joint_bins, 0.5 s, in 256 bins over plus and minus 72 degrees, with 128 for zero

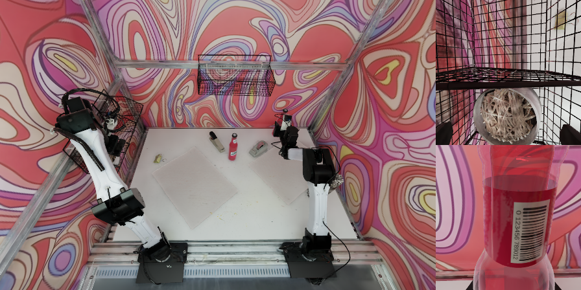R joints 0 137 87 46 2 1, 657 -303 137, 100 -2 -6, -2 -100 -1, 48. L joints 31 101 132 -94 -6 40, 297 505 344, 33 30 -89, -5 -94 -34, 93. Camera -130 82 883, 64 -1 -77, -1 -100 1

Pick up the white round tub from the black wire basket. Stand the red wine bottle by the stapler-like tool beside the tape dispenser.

128 135 127 136 128 128 110 128 128 129 127 128 128 253
